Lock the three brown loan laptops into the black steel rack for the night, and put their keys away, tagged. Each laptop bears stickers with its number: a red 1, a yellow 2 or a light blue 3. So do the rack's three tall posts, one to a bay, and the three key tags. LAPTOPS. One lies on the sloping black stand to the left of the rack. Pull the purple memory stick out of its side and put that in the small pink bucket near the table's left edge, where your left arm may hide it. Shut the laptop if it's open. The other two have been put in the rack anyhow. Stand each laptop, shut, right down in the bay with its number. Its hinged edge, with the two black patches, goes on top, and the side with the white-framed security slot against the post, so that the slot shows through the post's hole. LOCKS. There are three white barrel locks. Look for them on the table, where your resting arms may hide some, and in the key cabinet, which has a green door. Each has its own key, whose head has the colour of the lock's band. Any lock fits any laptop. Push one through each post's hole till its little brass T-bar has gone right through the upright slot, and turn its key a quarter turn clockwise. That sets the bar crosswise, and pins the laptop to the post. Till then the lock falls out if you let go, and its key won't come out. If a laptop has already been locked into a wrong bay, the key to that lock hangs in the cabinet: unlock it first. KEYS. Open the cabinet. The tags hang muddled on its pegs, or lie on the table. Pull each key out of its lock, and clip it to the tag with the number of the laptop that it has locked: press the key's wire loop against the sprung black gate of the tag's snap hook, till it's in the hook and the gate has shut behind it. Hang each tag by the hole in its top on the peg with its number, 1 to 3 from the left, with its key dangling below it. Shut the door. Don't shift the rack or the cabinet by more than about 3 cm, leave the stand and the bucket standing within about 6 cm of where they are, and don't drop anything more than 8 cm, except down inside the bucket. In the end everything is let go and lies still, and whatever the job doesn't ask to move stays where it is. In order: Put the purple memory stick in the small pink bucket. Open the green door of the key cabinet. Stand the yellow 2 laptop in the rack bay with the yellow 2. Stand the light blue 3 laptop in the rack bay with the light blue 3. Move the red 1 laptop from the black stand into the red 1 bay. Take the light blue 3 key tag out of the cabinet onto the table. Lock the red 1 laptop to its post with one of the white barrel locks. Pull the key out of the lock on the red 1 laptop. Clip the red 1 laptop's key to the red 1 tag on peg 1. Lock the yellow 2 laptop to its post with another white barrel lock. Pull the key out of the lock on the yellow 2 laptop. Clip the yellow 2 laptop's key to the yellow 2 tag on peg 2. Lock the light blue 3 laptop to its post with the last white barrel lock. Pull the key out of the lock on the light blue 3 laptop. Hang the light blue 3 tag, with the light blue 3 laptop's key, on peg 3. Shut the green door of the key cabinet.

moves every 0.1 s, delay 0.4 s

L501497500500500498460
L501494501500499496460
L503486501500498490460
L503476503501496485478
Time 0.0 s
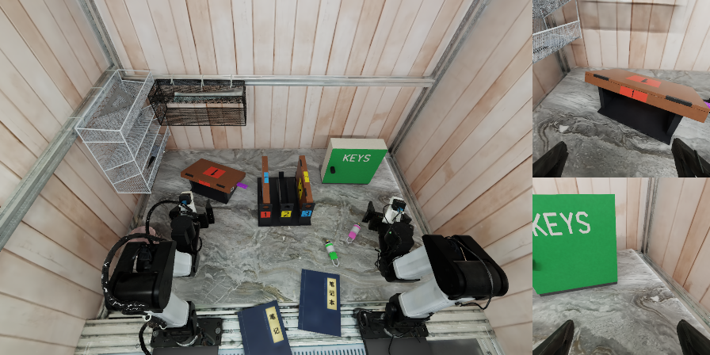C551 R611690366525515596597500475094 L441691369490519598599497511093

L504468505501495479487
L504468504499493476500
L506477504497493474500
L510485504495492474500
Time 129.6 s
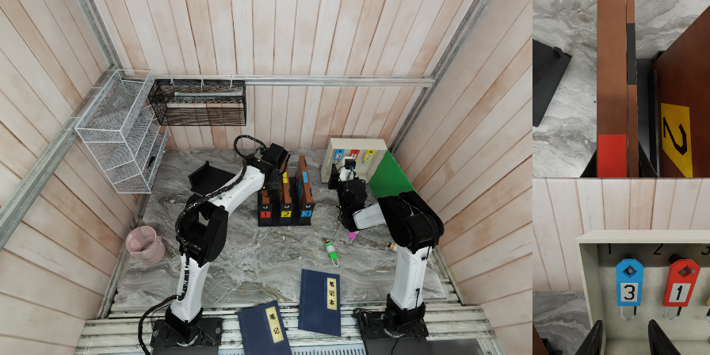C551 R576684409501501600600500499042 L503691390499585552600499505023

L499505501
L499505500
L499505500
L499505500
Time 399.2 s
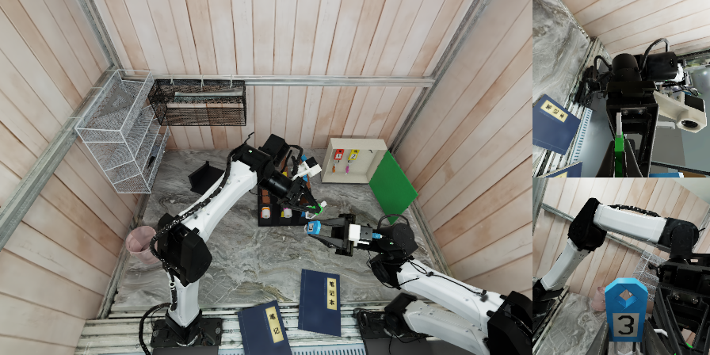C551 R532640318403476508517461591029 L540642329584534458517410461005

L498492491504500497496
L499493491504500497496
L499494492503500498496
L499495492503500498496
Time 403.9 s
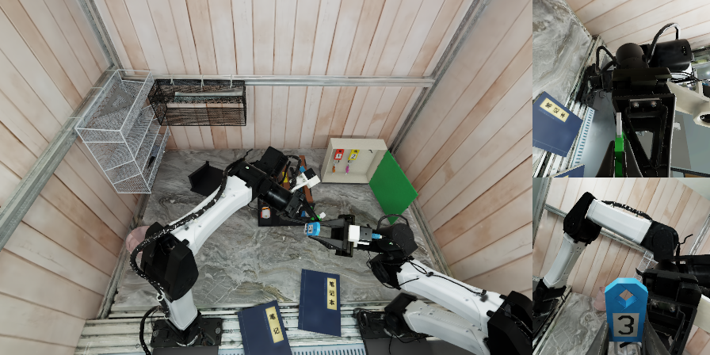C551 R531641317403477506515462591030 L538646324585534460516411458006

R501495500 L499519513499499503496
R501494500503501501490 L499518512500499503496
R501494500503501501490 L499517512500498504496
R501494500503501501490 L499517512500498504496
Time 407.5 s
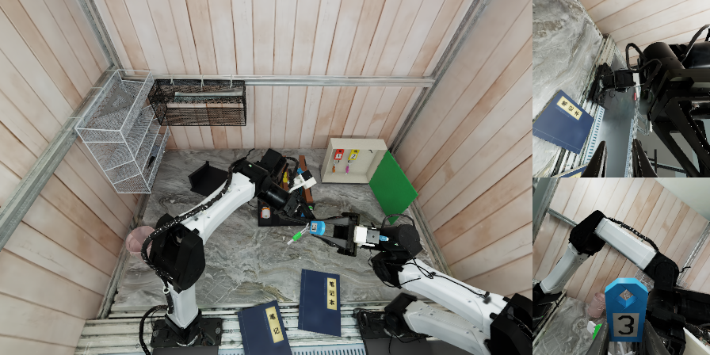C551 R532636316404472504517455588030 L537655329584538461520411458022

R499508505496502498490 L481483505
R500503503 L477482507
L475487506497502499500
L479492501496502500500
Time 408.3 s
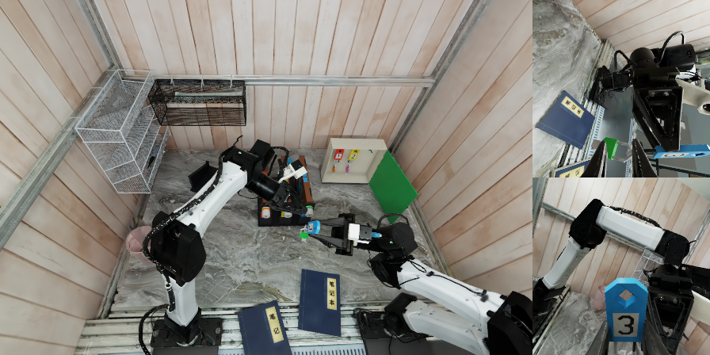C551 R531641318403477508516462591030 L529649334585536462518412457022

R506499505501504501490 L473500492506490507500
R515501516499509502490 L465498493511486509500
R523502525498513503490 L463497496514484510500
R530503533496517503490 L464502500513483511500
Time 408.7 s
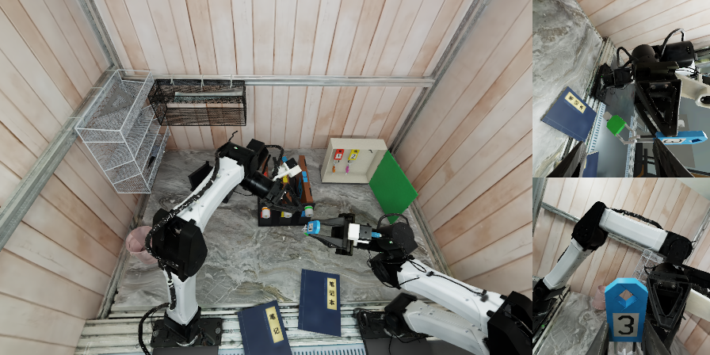C551 R532641318403477508516462591030 L525650334585537462520411458060

R531501533496518504490 L466507503512483512500
R527499528497516504490 L472509504510485512500
R527499528497516505490 L471509504510486512500
R529499530497516505490 L470508504510485512500
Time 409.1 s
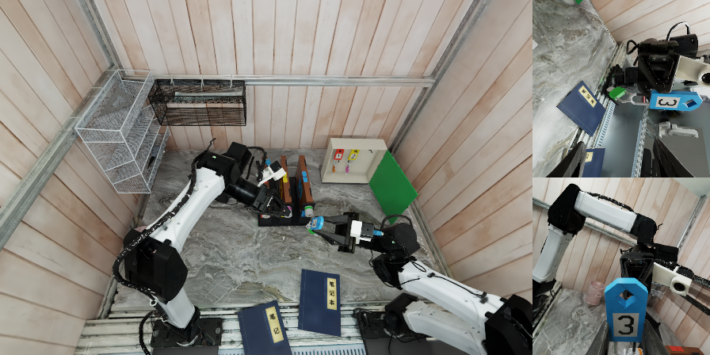C551 R537643325405477520527465590030 L514648331586547479532419452060

R528499529497515505490 L470508503509486511500
R528502530496516504490 L468508503510485511500
R528504530496516504490 L466507503512484511500
R524504526497514504490 L470508503510486510500
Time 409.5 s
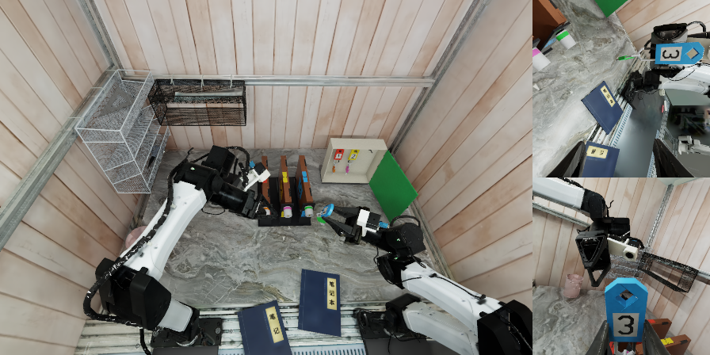C551 R546645335411476538544470584030 L505650331582557496547428449060

R525507527497515504490 L472506504510486510500
R527508528497516504490 L473505505510486510500
R528506528498516504490 L473507505509486510500
R530506530498517504490 L470506505510485510500
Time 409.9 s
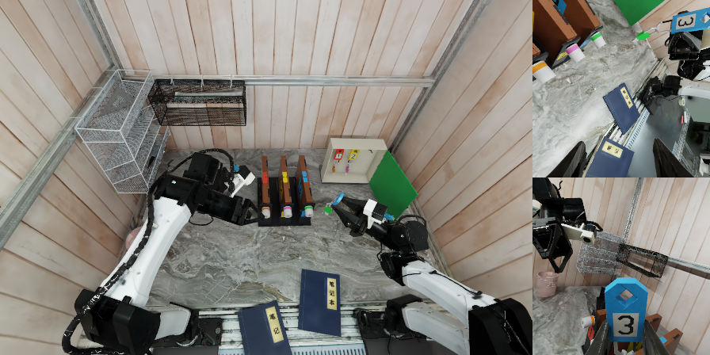C551 R554648345419477555559476577030 L496651330576563513560438450060

R530506530498517504490 L467505505511485510500
R529505529499517504490 L468506505511485510500
R530504530500517504490 L467505505511485510500
R531502531501518504490 L467505506512485511500
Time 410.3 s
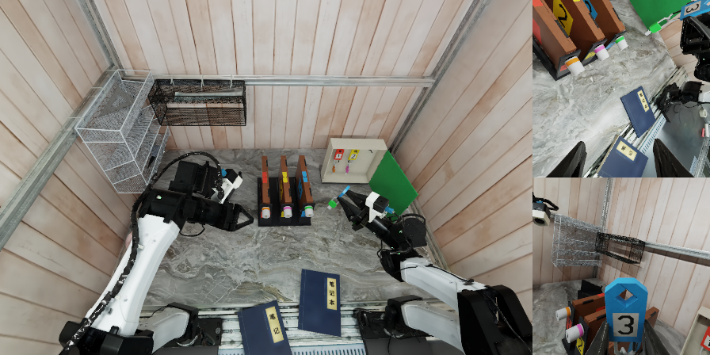C551 R562653354430480568571482568030 L488652330569568527570448452060

R531498530502517504490 L468504507512485510500
R531495531503517503490 L466504507513484511500
R532491533504518503490 L464503507513484512500
R528490529505516503490 L467502507512485511500
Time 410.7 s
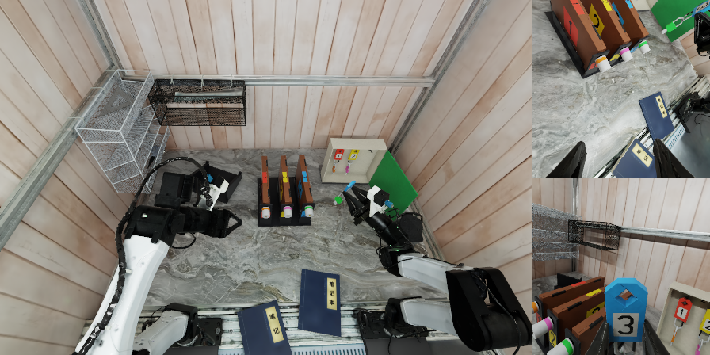C551 R571661363444486581583488555030 L479654329558570542581458458060

R528493529505516503490 L467501508512486511500
R530496530504517503490 L467502508513486511500
R531496532504517502490 L466502508513486511500
R532497533504517502490 L467500507513486511500
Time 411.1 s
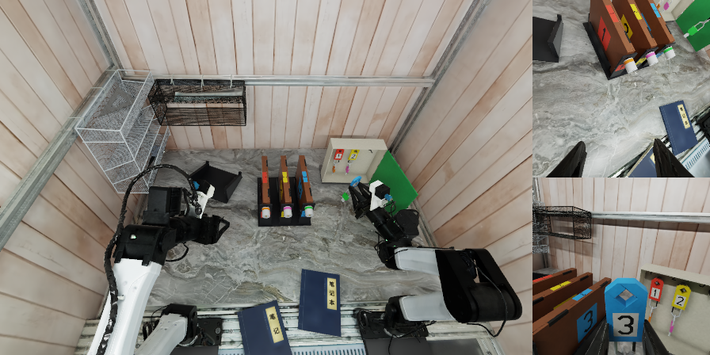C551 R579666372459490591591493540030 L470656328545570556589470467060

R532498533505518502490 L467498507514487511500
R532501533504518502490 L468497508514487511500
R533502532504518502490 L468498508513487511500
R534501532505518502490 L469496507513487510500
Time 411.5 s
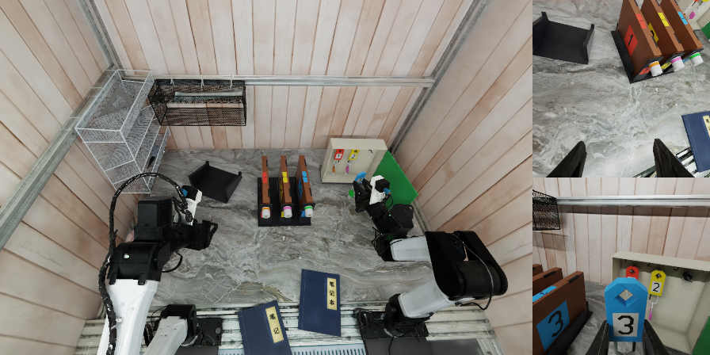C551 R587672381475495597597495525030 L461657327531567567595480476060

R531499529505517502490 L471495507513488510500
R529499531505516503490 L476494507511490508500
R528498533505515503490 L481493508509493507500
R526499534504514503490 L484492508508494506500
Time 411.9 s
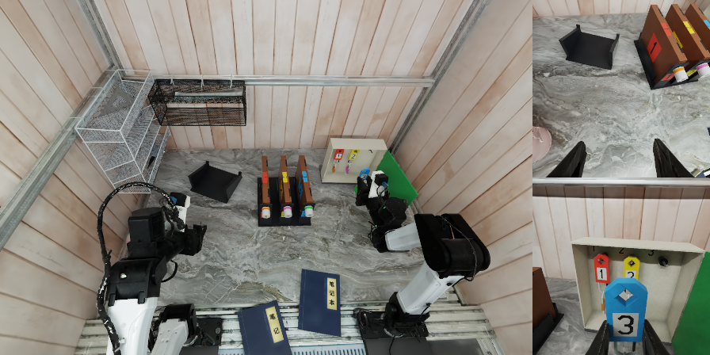C551 R595679391493500600600497507030 L453659327518563575598490485060

R519497523504510502490 L488492507507495505500
R515497520503507502490 L492492506507496504500
R512497520503505502490 L493492505506497503500
R510497524503504502490 L494493505505497503500
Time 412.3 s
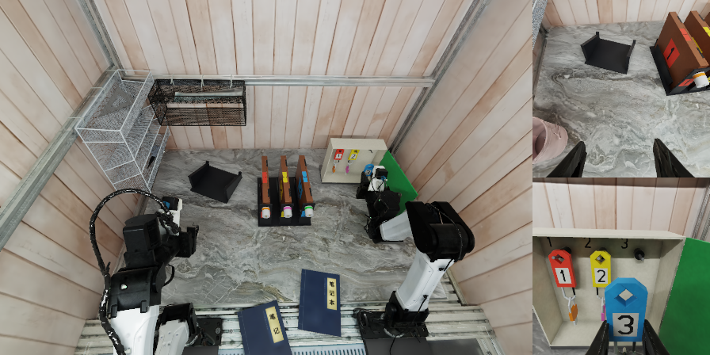C551 R603683400508500600600497492030 L448659327509560579600495492060

R509498521502503502490 L494493505505498503500
R506498518502502502490 L495494505504498502500
R505496516503501502490 L497496503503499502500
R503495515503500502490 L498498502
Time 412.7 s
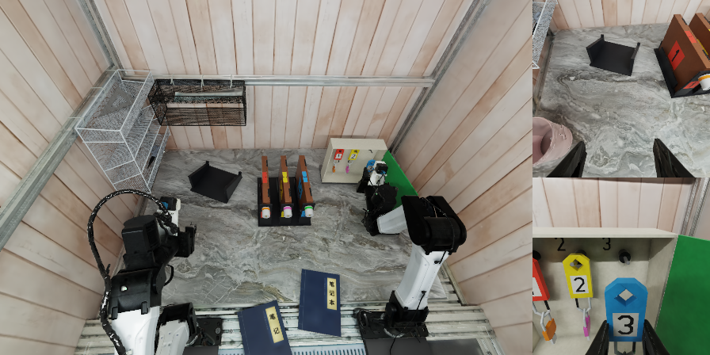C551 R606684406515500599599498485030 L447659328508559581600497493060

R502495513503499501490
R502494513503499501490
R502494513503499501490
R502494512503499501490
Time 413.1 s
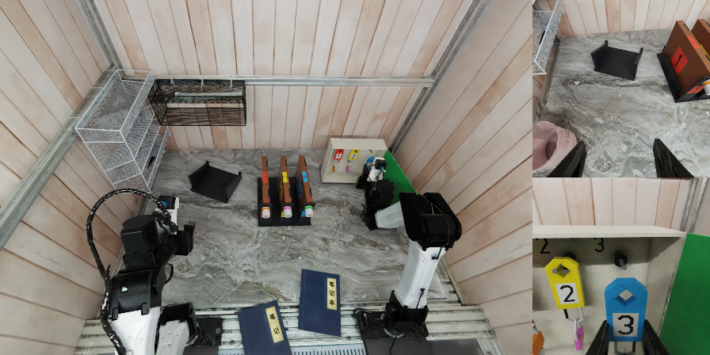C551 R607685409518501598598498483030 L446657329505556583600500494060

R502494511504499501490
R502494508504499501490
R502494507504499501490
R502492506504499501490
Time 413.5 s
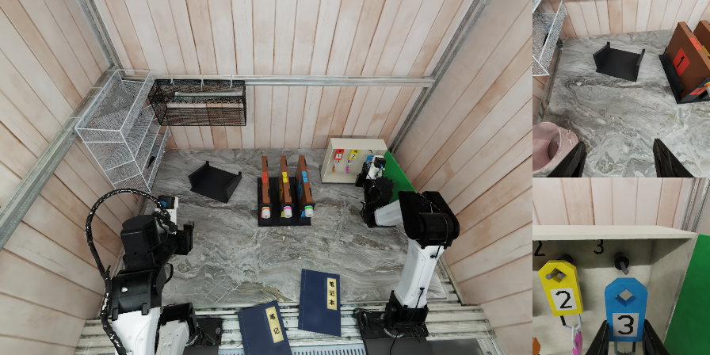C551 R607685412518502598598498482030 L446657329504555583600500495060

R502492506504499501490
R502492506504499501490
R501492505504499501490
R499494503503499501490
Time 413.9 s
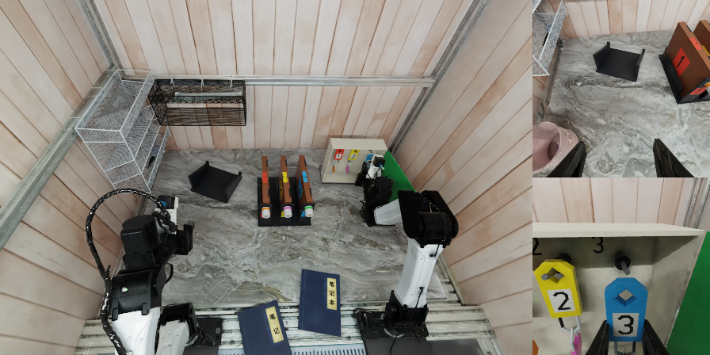C551 R607686412518502598598498482030 L446657329504555583600500495060

R498495501503498501490
R498495501
R498495500
R499496500
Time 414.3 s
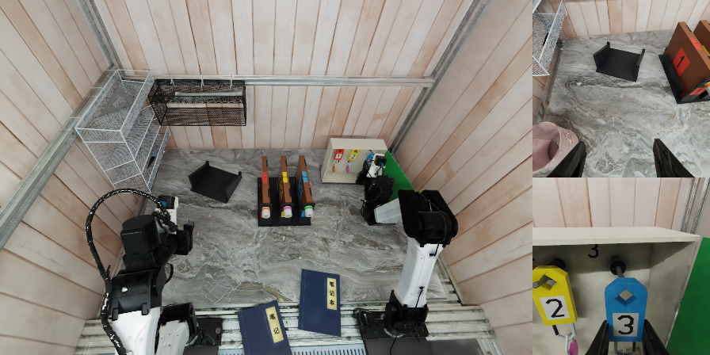C551 R608685414518501598598499482030 L446657329504555583600500495060

R499497500
hold
hold
hold
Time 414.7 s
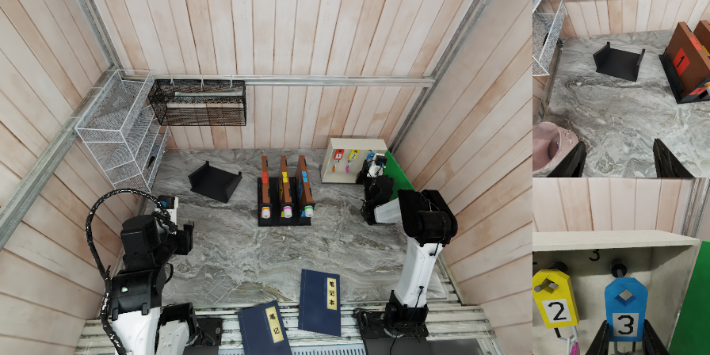C551 R608684414517499599599500483030 L446657329504555583600500495060

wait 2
R500500501
R500499502
R500499503
R500500504
R500502504
R500503504
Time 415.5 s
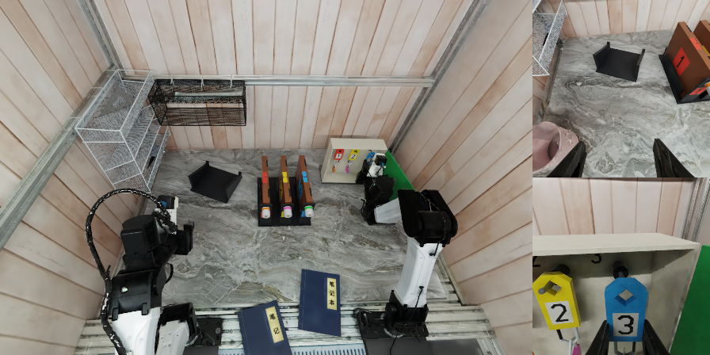C551 R608683414517498599599500483030 L446657329504555583600500495060

R500505504
R500506503497501500490
R500506503497501500490
R500505502
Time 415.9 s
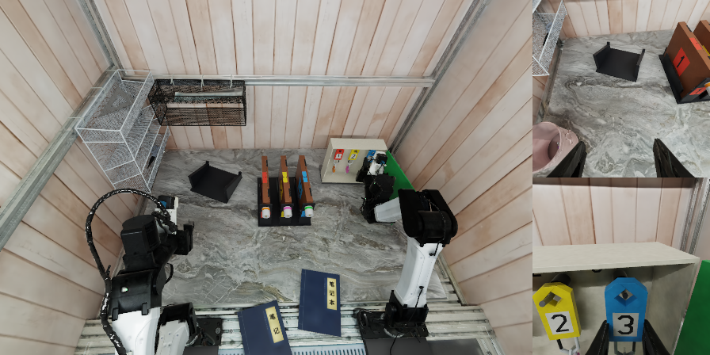C551 R608682415517496599599501483030 L446657329504555583600500495060

R500505502
R500505502
R500505501
R500505501
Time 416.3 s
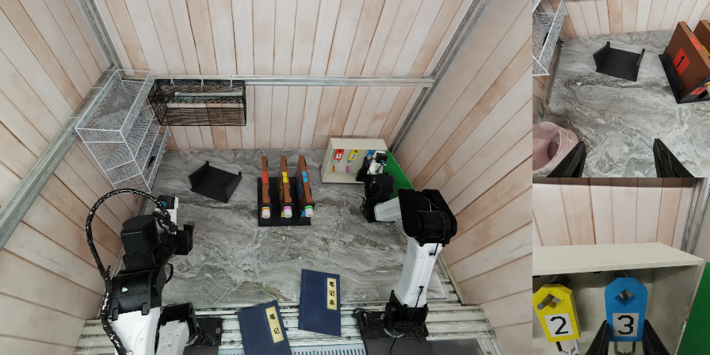C551 R608682416517497599599500483030 L446657329504556583600500495060

R500504500
R501504500
R502504499
R502503499
